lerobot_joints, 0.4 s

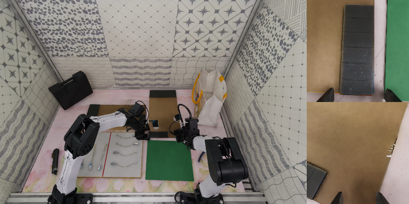R joints 7 92 33 11 -11 -15, 361 -229 37, 63 27 -73, 41 -91 2, 41. L joints -37 128 90 -31 24 47, 351 -49 19, 0 -53 -85, -100 -2 1, 63. Camera -116 -79 896, 63 0 -77, 0 -100 0
{"right_j1.pos": 7.2, "right_j2.pos": 91.8, "right_j3.pos": 33.4, "right_j4.pos": 11.1, "right_j5.pos": -11.0, "right_j6.pos": -14.6, "right_grip.pos": 43, "left_j1.pos": -37.4, "left_j2.pos": 128.2, "left_j3.pos": 90.2, "left_j4.pos": -30.8, "left_j5.pos": 24.0, "left_j6.pos": 46.9, "left_grip.pos": 66}

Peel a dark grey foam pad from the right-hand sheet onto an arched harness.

{"right_j1.pos": 7.2, "right_j2.pos": 91.7, "right_j3.pos": 33.4, "right_j4.pos": 11.1, "right_j5.pos": -11.0, "right_j6.pos": -14.6, "right_grip.pos": 44, "left_j1.pos": -37.8, "left_j2.pos": 129.1, "left_j3.pos": 90.8, "left_j4.pos": -30.2, "left_j5.pos": 24.6, "left_j6.pos": 47.4, "left_grip.pos": 66}
